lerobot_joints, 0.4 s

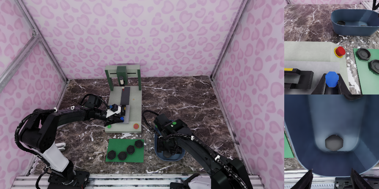R joints 37 74 52 -67 1 34, 161 -185 98, 2 0 -100, 5 -100 0, 62. L joints -13 97 49 -8 54 52, 313 86 96, 11 -87 -48, -99 -12 0, 19. Camera -123 -116 898, 62 10 -78, 12 -99 -3
{"right_j1.pos": 36.6, "right_j2.pos": 73.8, "right_j3.pos": 52.1, "right_j4.pos": -66.9, "right_j5.pos": 1.2, "right_j6.pos": 33.9, "right_grip.pos": 66, "left_j1.pos": -13.2, "left_j2.pos": 97.4, "left_j3.pos": 48.9, "left_j4.pos": -8.3, "left_j5.pos": 54.3, "left_j6.pos": 51.9, "left_grip.pos": 20}

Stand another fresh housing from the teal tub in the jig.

{"right_j1.pos": 36.0, "right_j2.pos": 73.1, "right_j3.pos": 51.7, "right_j4.pos": -67.0, "right_j5.pos": 1.2, "right_j6.pos": 34.8, "right_grip.pos": 65, "left_j1.pos": -13.2, "left_j2.pos": 97.4, "left_j3.pos": 48.9, "left_j4.pos": -8.3, "left_j5.pos": 54.3, "left_j6.pos": 51.9, "left_grip.pos": 15}
